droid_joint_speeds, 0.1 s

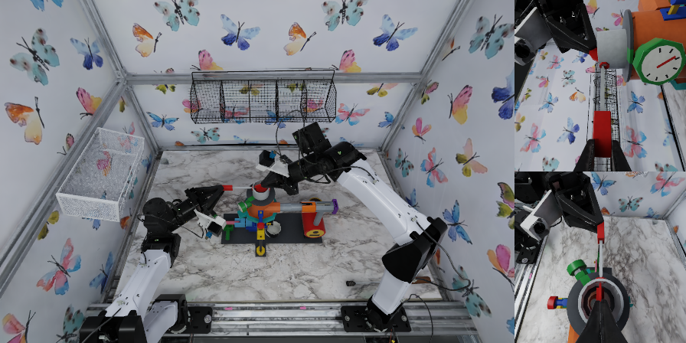R joints 36 103 113 -60 -37 -43, 299 35 316, 5 79 -61, 100 -1 7, 2. L joints 0 59 28 37 53 89, 295 172 293, 59 -80 7, 10 -1 -99, 16. Camera -114 60 881, 63 0 -77, -1 -100 0

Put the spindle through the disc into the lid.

[0.00, 0.00, 0.00, 0.00, 0.00, 0.00, 1.00, 0.01, 0.00, -0.01, 0.01, 0.01, 0.00, 1.00]
